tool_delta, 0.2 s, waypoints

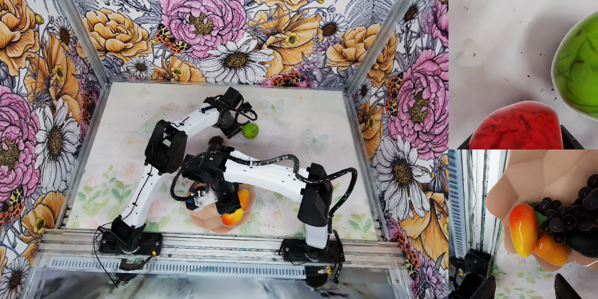R 33 817 292, 17 98 -7, -24 11 96, 54. L 47 946 670, 22 92 32, 58 14 -80, 67. Camera 982, 2 86 51, 100 -2 0

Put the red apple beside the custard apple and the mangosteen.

R499500500500500500499 L499500504500500500480
